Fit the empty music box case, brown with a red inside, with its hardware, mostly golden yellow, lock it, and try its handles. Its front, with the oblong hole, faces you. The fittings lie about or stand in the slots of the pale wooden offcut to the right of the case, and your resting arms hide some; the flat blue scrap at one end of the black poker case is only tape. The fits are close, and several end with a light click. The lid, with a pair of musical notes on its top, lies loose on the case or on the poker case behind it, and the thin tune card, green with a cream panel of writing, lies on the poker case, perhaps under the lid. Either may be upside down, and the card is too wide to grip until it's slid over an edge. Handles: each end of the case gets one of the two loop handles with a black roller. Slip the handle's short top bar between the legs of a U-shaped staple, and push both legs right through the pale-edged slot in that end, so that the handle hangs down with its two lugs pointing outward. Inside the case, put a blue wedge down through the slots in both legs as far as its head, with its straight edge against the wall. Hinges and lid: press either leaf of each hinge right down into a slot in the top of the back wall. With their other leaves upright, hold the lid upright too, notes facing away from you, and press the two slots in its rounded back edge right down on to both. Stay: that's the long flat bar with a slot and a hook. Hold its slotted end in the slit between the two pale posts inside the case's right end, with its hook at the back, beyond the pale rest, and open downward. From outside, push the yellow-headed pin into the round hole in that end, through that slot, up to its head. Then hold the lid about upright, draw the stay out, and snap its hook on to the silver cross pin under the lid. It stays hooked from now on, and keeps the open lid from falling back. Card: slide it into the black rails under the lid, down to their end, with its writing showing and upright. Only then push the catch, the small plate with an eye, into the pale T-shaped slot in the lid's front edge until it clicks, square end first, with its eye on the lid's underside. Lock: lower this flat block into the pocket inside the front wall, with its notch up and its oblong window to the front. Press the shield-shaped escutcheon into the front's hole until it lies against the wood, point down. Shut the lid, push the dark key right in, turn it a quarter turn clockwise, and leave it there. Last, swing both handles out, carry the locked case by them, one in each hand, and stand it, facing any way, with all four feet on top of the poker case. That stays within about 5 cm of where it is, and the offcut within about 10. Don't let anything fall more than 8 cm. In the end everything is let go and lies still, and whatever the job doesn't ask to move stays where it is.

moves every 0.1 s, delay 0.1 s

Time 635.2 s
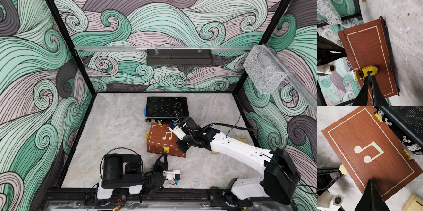C549 R526689344464586535570500572000 L510700333538515591470595496009

R503504498 L501497500
R503504498 L501498501
R503503498 L500498501
R503503498
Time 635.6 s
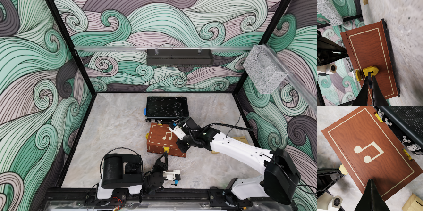C549 R526689344463586535570500572000 L510699332540515591472596497009

R503503498
R503503498
R503503498 L500499500497499494510
R503503498 L501499499494498489510
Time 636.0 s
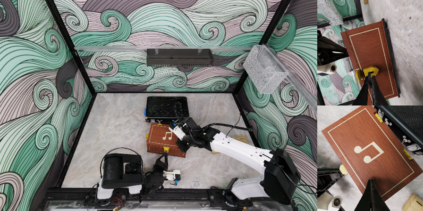C549 R526689344463586535570500572000 L510699333540515591472596496010

R502503498 L500499493493498489507
R502502499 L499499488494498491500
R501502499 L499497486496498493500
R501502499 L498498489498498496500
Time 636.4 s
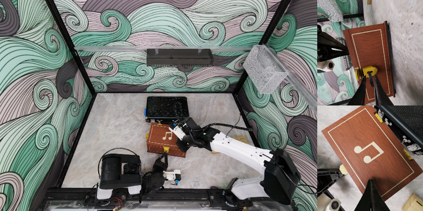C549 R526689344463586535570500572000 L510699331540516590480598491018

R501502499 L496499491498497498500
R501502499 L495498492499497498500
R501502499 L495497490499497497500
R502502499 L495498490499497497500
